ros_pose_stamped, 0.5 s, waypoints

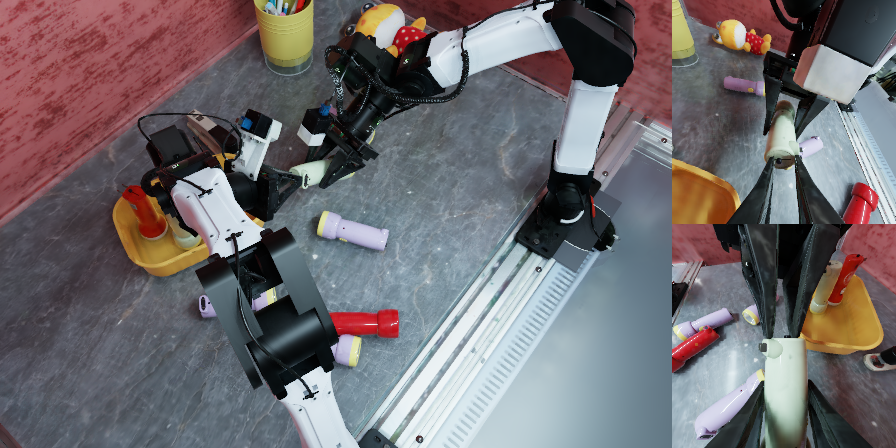R 337 -36 113, 15 80 -57, 98 -19 -1, 36. L 345 19 148, -18 -86 -48, -95 1 32, 18. Camera -27 365 862, 32 -40 -86, -77 -63 0
right_pose: {position: {x: 0.3371, y: -0.0359, z: 0.1128}, orientation: {x: -0.688, y: -0.561, z: -0.353, w: 0.296}}
right_gripper: {position: 0.0364}
left_pose: {position: {x: 0.3451, y: 0.0195, z: 0.1475}, orientation: {x: 0.659, y: -0.555, z: 0.243, w: 0.447}}
left_gripper: {position: 0.0178}

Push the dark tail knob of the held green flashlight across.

right_pose: {position: {x: 0.3424, y: -0.0334, z: 0.1204}, orientation: {x: -0.681, y: -0.560, z: -0.371, w: 0.292}}
right_gripper: {position: 0.0000}
left_pose: {position: {x: 0.3050, y: 0.0148, z: 0.1665}, orientation: {x: 0.642, y: -0.541, z: 0.202, w: 0.504}}
left_gripper: {position: 0.0168}
